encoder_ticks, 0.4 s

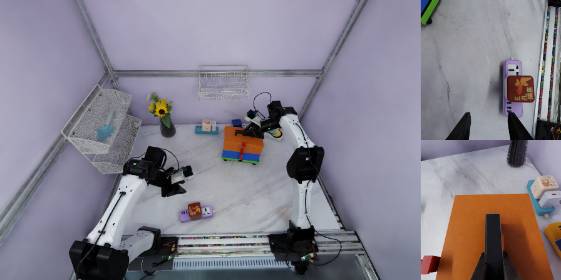R joints 4 131 131 -74 -56 -67, 472 -132 211, 9 84 -54, 99 -15 -7, 16. L joints -10 65 62 -73 34 64, 187 172 195, 11 -58 -81, -98 -19 1, 40. Camera -128 63 874, 64 -1 -77, -2 -100 0
2095,3537,3535,1204,1410,1289,16,1933,2789,2756,1219,2431,2773,40

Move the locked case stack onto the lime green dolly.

2091,3522,3521,1256,1436,1304,0,1933,2789,2756,1219,2431,2773,40
